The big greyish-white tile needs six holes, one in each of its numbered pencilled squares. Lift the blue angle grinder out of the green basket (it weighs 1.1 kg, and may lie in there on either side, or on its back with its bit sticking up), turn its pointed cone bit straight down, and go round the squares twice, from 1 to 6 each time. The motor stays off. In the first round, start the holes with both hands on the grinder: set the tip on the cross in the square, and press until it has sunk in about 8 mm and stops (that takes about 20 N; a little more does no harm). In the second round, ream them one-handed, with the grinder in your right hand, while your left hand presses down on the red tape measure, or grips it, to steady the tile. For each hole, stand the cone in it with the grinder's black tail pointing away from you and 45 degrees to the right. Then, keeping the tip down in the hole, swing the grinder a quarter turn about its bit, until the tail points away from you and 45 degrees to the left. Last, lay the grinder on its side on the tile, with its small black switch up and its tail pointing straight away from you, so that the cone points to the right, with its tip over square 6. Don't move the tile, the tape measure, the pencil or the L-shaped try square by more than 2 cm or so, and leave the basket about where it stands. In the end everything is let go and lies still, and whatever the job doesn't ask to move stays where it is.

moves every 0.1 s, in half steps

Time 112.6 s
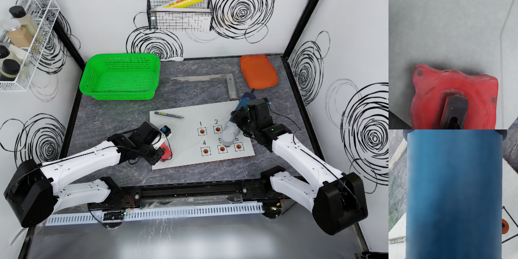C562 R541686364477572565569559459058 L457701329529592527573497432000

R493484487505516519490 L479540475487500514500
R490486486507514519490 L479540475487500514500
R489484490506512517490 L479540475487500512500
R491482496506512517490 L479540475487500512500
R489480499508512516490 L479540475487500512500
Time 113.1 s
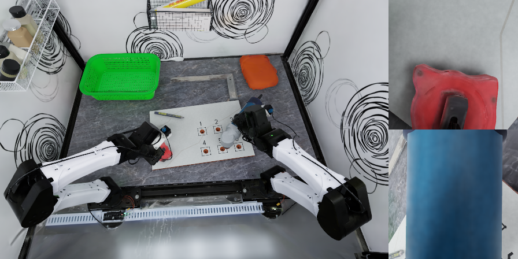C562 R544688361485572568562560450058 L457701329529592527573497432000

R491482496508510516490 L479540475487500514500
R490484494508510514490 L479540475487500514500
R491482496508508514490 L479540475487500512500
R485482500505504513490 L479540475487500512500
R484480502505498513490 L479540475487500512500
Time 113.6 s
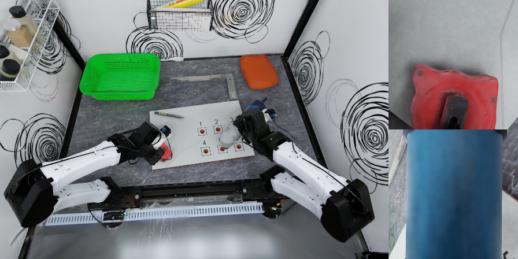C562 R546689360491571570556561445058 L457701329529592527573497432000

R483480505505496511490 L479540475487500514500
R480480503505494511490 L479540475487500514500
R480480503507494511490 L479540475487500512500
R480480503507492511490 L479540476487500512500
R481482505504492509490 L479540475487500512500
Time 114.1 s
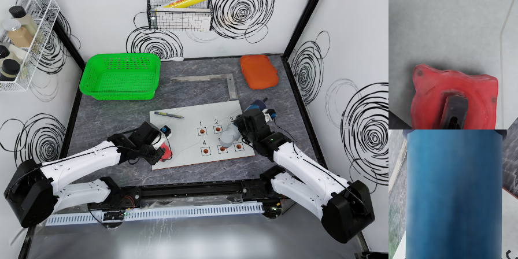C562 R546688360489570571555563446058 L457701329529592527573497432000

R485488504504494507490 L479540475487500514500
R487490505503494505490 L479540475487500514500
R489490507503496503490 L479540475487500512500
R491490506 L479540476487500512500
R495492505 L479540475487500512500
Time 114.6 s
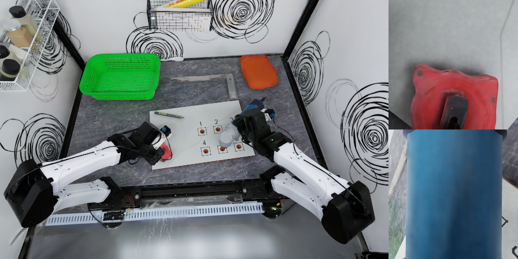C562 R544687360486569571555565447058 L457701329529592527573497432000

R497494505 L479540475487500514500
R499494504 L479540475487500514500
R499496502 L479540475487500512500
R499496502 L479540475487500512500
R499496502 L479540475487500512500
R499496502 L479540475487500514500
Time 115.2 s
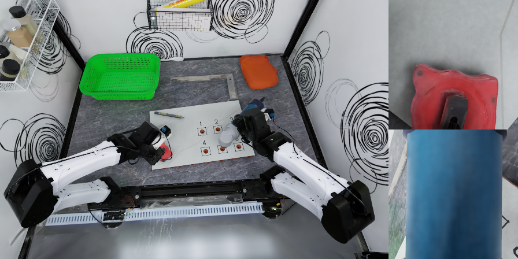C562 R544688360486569571555565447058 L457701329529592527573497432000

R499494502 L479540475487500514500
R499492502 L479540475487500512500
R499492502 L479540476487500512500
R501494502 L479540475487500512500
L479540475487500512500
L479540475487500514500
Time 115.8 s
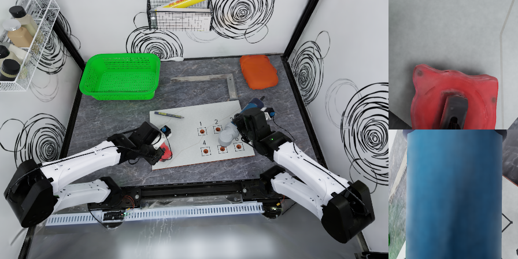C562 R543686361486569571555565448058 L457701329529592527573497432000

L479540475487500514500
R502508499 L479540475487500512500
R502514499 L479540475487500512500
R501526498 L479540475487500512500
R501540498 L479540475487500512500
R505550495 L479540475487500514500
R506560490 L479540475487500514500
R511560487493502496490 L479540475487500512500
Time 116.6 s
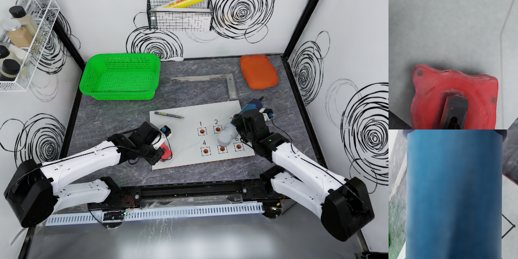C562 R543689361485568572554566449058 L457701329529592527573497432000

R511554485492502494490 L479540476487500512500
R515556479489500490490 L479540475487500512500
R520560474486498485490 L479540475487500514500
R510558481486486485490 L479540475487500514500
R499556488484472488490 L479540475487500512500
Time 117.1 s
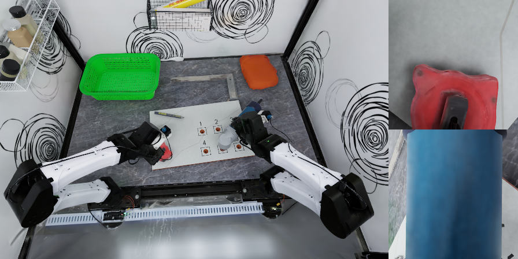C562 R543693361484570570558564449058 L457701329529592527573497432000

R480548495487458491490 L479540476487500512500
R470544497488448493490 L479540475487500512500
R461538494489442490490 L479540475487500514500
R455536493492438492490 L479540475487500514500
R451534486492434494490 L479540475487500512500
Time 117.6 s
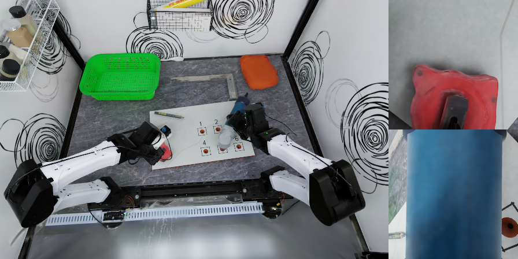C562 R535694365466571562569564465058 L457701329529592527573497432000

R450534484493434496490 L479540476487500512500
R448532476493432496490 L479540475487500512500
R445530473495432497490 L479540475487500514500
R446528467496432499490 L479540475487500514500
R447526462494432500490 L479540475487500512500
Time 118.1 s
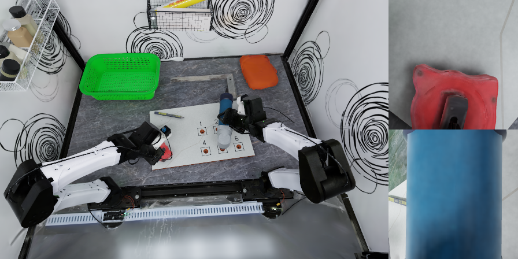C562 R524694367447571547577564491058 L457701329529592527573497432000

R448526458494432500490 L479540476487500512500
R449526453492432502490 L479540475487500512500
R451522447492430502490 L479540475487500514500
R450520443493428504490 L479540475487500514500
R450518436493428506490 L479540475487500512500
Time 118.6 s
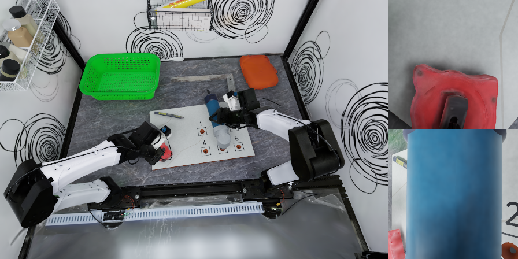C562 R515695365435572525576564514058 L457701329529592527573497432000

R453514432496428507490 L479540475487500512500
R456510425494426508490 L479540475487500512500
R457508420492424510490 L479540475487500514500
R459506416491424513490 L479540475487500514500
R464502410489424515490 L479540475487500514500
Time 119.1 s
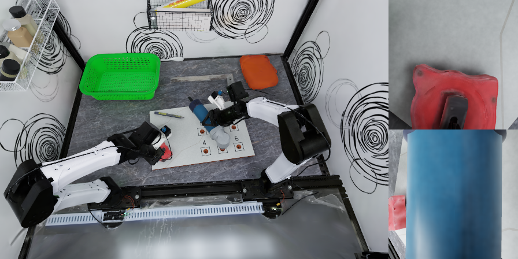C562 R505696360432573501567562540058 L457701329529592527573497432000

R470494411488434518490 L479540475487500512500
R478486415485442521490 L479540475487500512500
R486470423483460523490 L479540475487500512500
R491456432477472524490 L479540475487500514500
R493428440478480526490 L479540475487500514500
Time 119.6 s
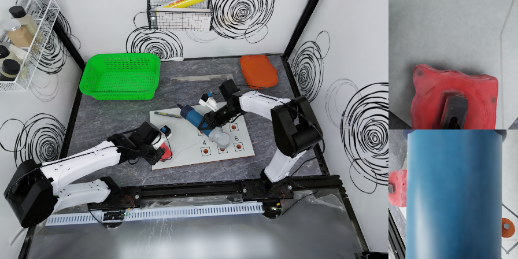C562 R501694355433573487557561555058 L457701329529592527573497432000

R491402442477484531490 L479540475487500514500
R499402449477496529490 L479540476487500512500
R509406448470510527490 L479540475487500512500
R526434448462526522490 L479540475487500512500
R533462454459536517490 L479540475487500514500
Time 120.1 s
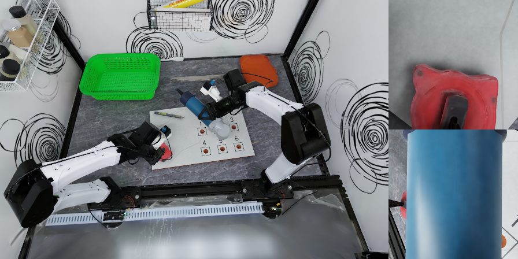C562 R502681362428570502557557559058 L457701329529592527573497432000

R543490458456542515490 L479540475487500514500
R551510460456546514490 L479540475487500512500
R558516460456546515490 L479540475487500512500
R559512466463548516490 L479540475487500512500
R562506467468546519490 L479540475487500514500
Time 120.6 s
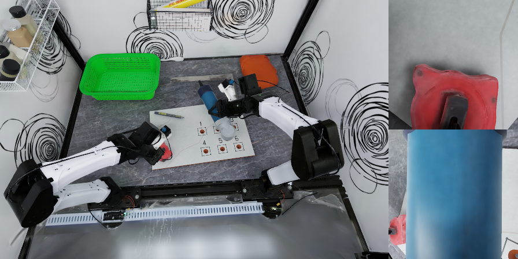C562 R513682367433571522573558536058 L457701329529592527573497432000

R563502471472544520490 L479540475487500514500
R567504470475544521490 L479540475487500514500
R569508470476544519490 L479540476487500512500
R570512465478544520490 L479540475487500512500
R570514465480542520490 L479540475487500512500
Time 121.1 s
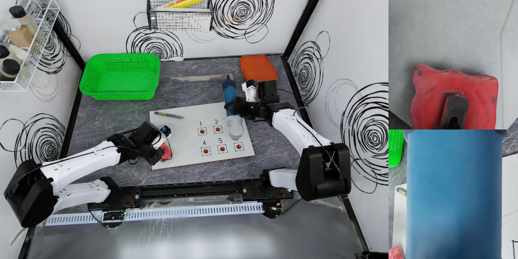C562 R534681372446570547580559504058 L457701329529592527573497432000

R567516464483542521490 L479540475487500514500
R563516465483542521490 L479540475487500514500
R555516465485542521490 L479540475487500512500
R551516464487542520490 L479540475487500512500
R544520462489542520490 L479540475487500512500
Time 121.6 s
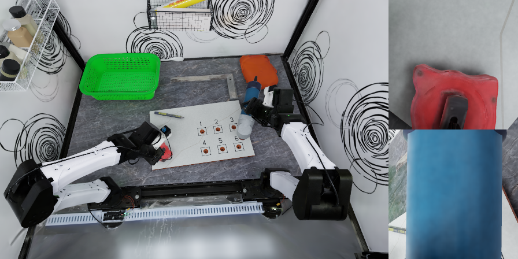C562 R551680371464569563576561477058 L457701329529592527573497432000

R537524461490542519490 L479540475487500514500
R520526466490530519490 L479540475487500514500
R512530468490526519490 L479540475487500514500
R511530470492524519490 L479540475487500512500
R509532471494524516490 L479540475487500512500
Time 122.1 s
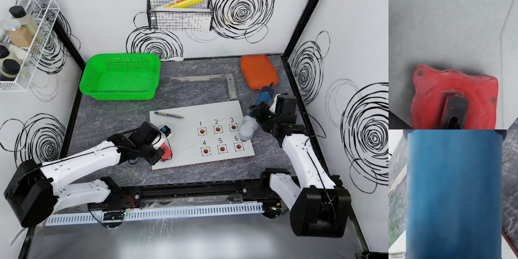C562 R559681368478568570567562460058 L457701329529592527573497432000

R506530474494520516490 L479540475487500512500
R503528479495518514490 L479540475487500514500
R501528479495516514490 L479540475487500514500
R498528478497516513490 L479540475487500512500
R501528479497516513490 L479540475487500512500
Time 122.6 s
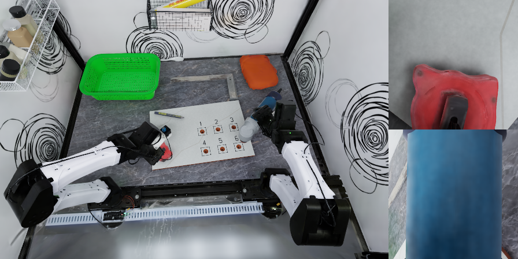C562 R563683365487568572560563451058 L457701329529592527573497432000

R497526482497512513490 L479540475487500512500
R495524487497506511490 L479540475487500514500
R491522488497500511490 L479540475487500514500
R487520489497498511490 L479540475487500512500
R485520489497496511490 L479540475487500512500
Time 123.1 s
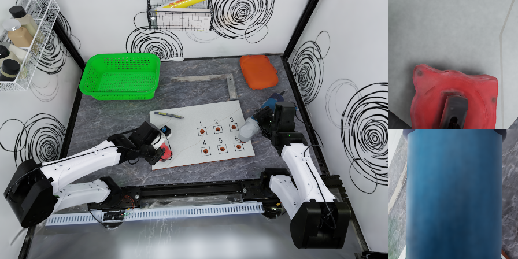C562 R564684365490568572556564448058 L457701329529592527573497432000

R485522489496496509490 L479540475487500512500
R487518491498496509490 L479540475487500514500
R488512493500496506490 L479540475487500514500
R489502499502496506490 L479540475487500512500
R492494502 L479540476487500512500
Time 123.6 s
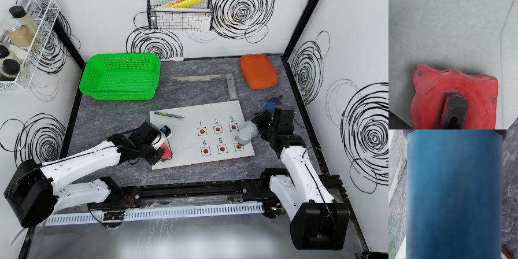C562 R563687363487569571554565447058 L457701329529592527573497432000

R497492505 L479540475487500512500
R499494504 L479540475487500514500
R499494502 L479540475487500514500
R501494504 L479540475487500514500
R501496504 L479540475487500512500
R501502504 L479540475487500512500
R501506504 L479540475487500512500
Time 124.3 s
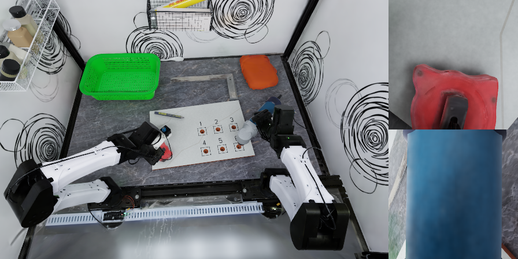C562 R562687363486569571554566447058 L457701329529592527573497432000

R501518504 L479540475487500514500
R501530502 L479540475487500514500
R500538500 L479540475487500512500
R500538500 L479540475487500512500
R502534499497500497490 L479540475487500512500
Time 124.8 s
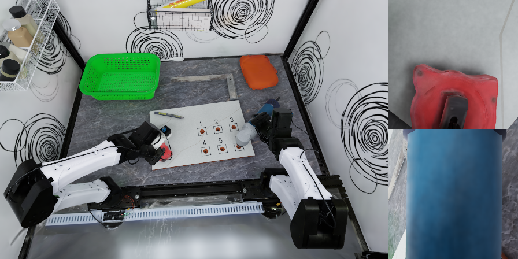C562 R562691363486568572554566448058 L457701329529592527573497432000

R504528499 L479540475487500514500
R506532492492500494490 L479540475487500514500
R507540486487498491490 L479540475487500512500
R496538493487484491490 L479540475487500512500
R484540496485470491490 L479540475487500512500
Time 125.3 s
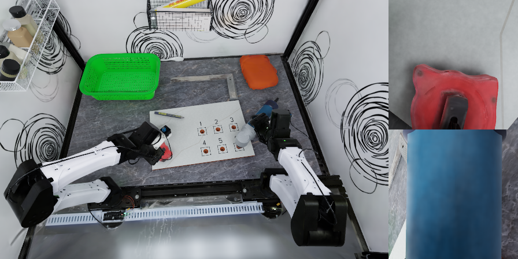C562 R561694364484568571556566449058 L457701329529592527573497432000

R471536499486456493490 L479540475487500514500
R461536500486446493490 L479540475487500514500
R455534495488440493490 L479540475487500514500
R451530494490438492490 L479540475487500512500
R447530489492436494490 L479540475487500512500
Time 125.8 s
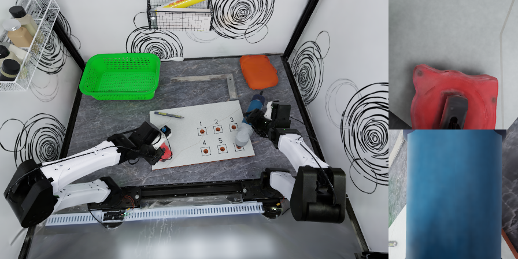C562 R553694368464569562568566467058 L457701329529592527573497432000

R446528483492434494490 L479540475487500512500
R444528477493434496490 L479540475487500514500
R443526473491434496490 L479540475487500514500
R444526467491434498490 L479540475487500512500
R441524464491432498490 L479540475487500512500
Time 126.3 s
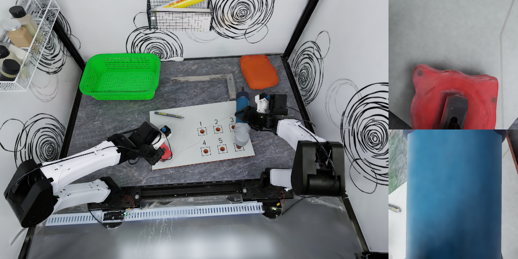C562 R543694370445570547575566490058 L457701329529592527573497432000

R441520455494430500490 L479540475487500512500
R439518450492428502490 L479540475487500514500
R440516443493426504490 L479540475487500514500
R441514439491426506490 L479540475487500514500
R443512432492426508490 L479540475487500512500
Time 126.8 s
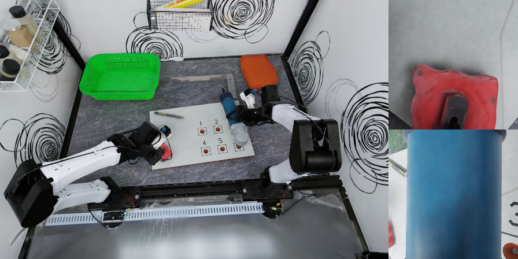C562 R533695368434571524575565516058 L457701329529592527573497432000

R445508425492426510490 L479540475487500512500
R448504420490426511490 L479540475487500512500
R451502416489426513490 L479540475487500514500
R456498410487428514490 L479540475487500514500
R459494407486430516490 L479540475487500514500
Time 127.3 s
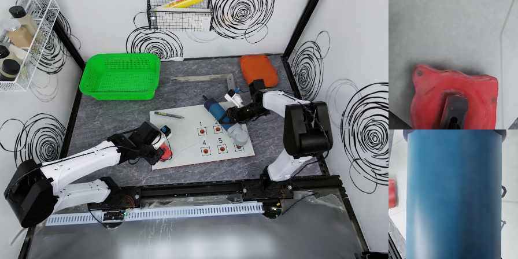C562 R523695362431572499565563542058 L457701329529592527573497432000

R469484413482444519490 L479540475487500512500
R476474417478456520490 L479540475487500512500
R485466425475472521490 L479540475487500512500
R488458431470484520490 L479540475487500514500
R490448438468490521490 L480536478488500511500
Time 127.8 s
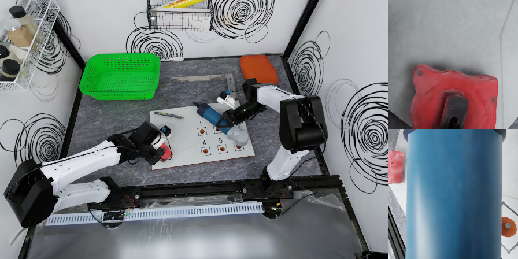C562 R520694357432572487556562555058 L457701329529592527573497432000

R488440439467494523490 L483532482490500511500
R486418440465494524490 L488520487493500506500
R485400436463496526490 L494506493497500503500
R487400433463498518490 L497484497
R489410420457502509490 L498462501500500500500
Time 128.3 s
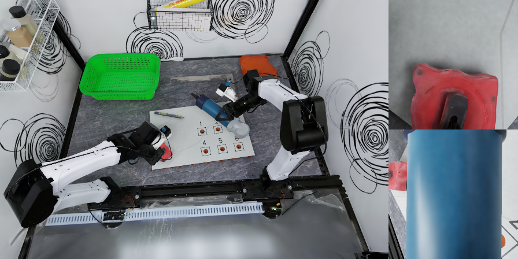C562 R519686363431572494552556564058 L457700329528592527573497432000

R495438410455508493490 L495446503500498500500
R500466413455514479490 L494436508501496498500
R500484419457520470490 L487450507500492500500
R502494429462524466490 L481470505497492503500
R505500441470526464490 L477482506497490503500
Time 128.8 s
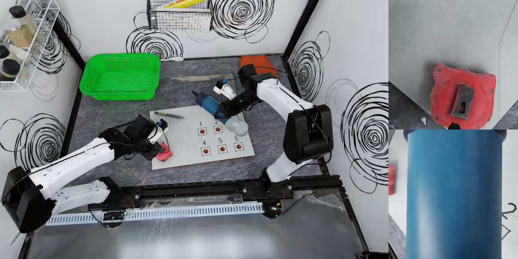C562 R518683364445584503567542561058 L455692331528592529576497435000

R509504448475528461490 L478482510499490502500
R512510451479530460490 L483478513500490500500
R515514453483530457490 L483474515502490499500
R519516456488530454490 L483474515502490499500
R524518459491530451490 L483474515502490499500
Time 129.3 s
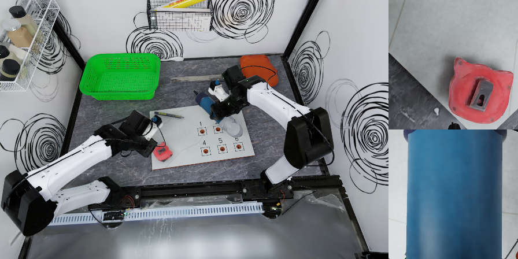C562 R516686365468593515583520553058 L451690333525592530581497442000

R529518461497530449490 L483474515502490499500
R533518467500530446490 L483474515502490499500
R539520473504532443490 L483476515502490499500
R544524480505532441490 L483476515502490499500
R550530485509534438490 L481476515502490499500
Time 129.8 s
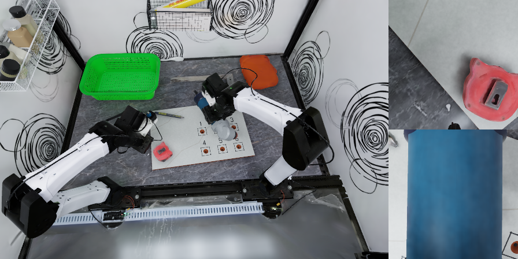C562 R513688365490595529590496543058 L447687336522592532585497448000

R559536487510536433490 L481474515502490499500
R567536489512536429490 L483474515502490499500
R574530491516536426490 L483474513502490499500
R583524493519538423490 L483476513502490499500
R593520492522538420490 L481476513502490499500
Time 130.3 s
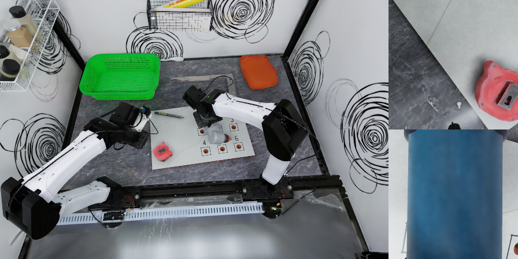C562 R509695367514591539593474528058 L442684338520592533589497455000

R601514492525536415490 L481474513502490499500
R611508490524532411490 L483474515502490499500
R615496489520526416490 L490478511502494499500
R617482488519520421490 L492482508502496499500
R617470490519514421490 L490484509500494500500
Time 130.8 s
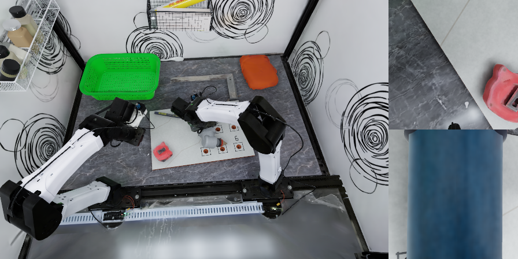C562 R509702368532584544591460510058 L439682340518592535592497460000

R615466491518512419490 L488482509500494500500
R612464487513508422490 L488480511502494499500
R613464483507504424490 L490484511500494500500
R615458482506502426490 L494488508
R615454482504500427490 L498490507
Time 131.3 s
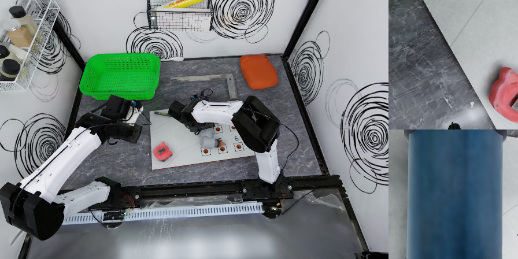C562 R509703369537581546590457504058 L437680341517592536593497465000

R615456482504500427490 L501492504
R615456482502500427490 L503494503
R611456481502498429490 L503494503
R605458481499498432490 L503494505
R597458483500498438490 L503494503
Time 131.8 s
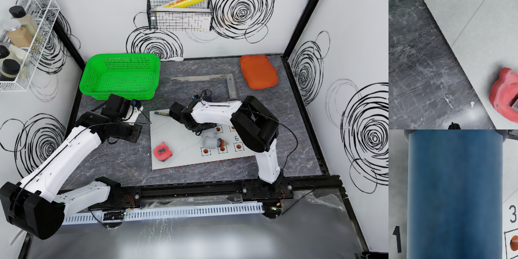C562 R513703369544576547586450501058 L437679341516592536594497465000

R589460483497496443490
R580462483497496447490
R574464483496496452490
R566468483495496456490
R558474483494498462490
